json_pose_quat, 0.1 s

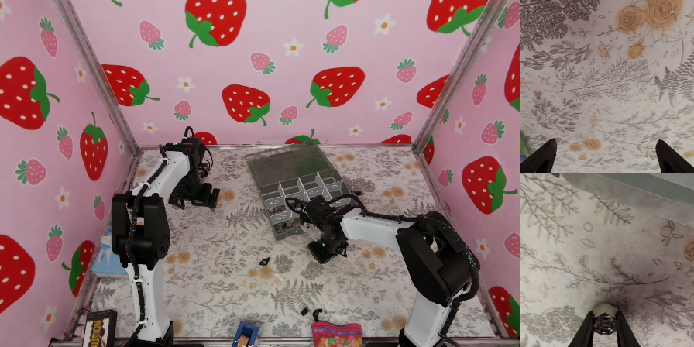R 274 -128 18, 8 6 -100, 54 -84 0, 23. L 402 256 102, 0 0 -100, -12 -99 0, 96. Camera -124 46 900, 64 1 -77, 0 -100 -2
{"right": {"position": [0.274, -0.128, 0.018], "rotation": [0.015, -0.958, -0.283, -0.047], "gripper": 0.023}, "left": {"position": [0.402, 0.256, 0.102], "rotation": [0.002, -0.998, 0.060, 0.002], "gripper": 0.096}}

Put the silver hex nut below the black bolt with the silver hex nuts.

{"right": {"position": [0.275, -0.127, 0.029], "rotation": [0.016, -0.958, -0.282, -0.048], "gripper": 0.000}}
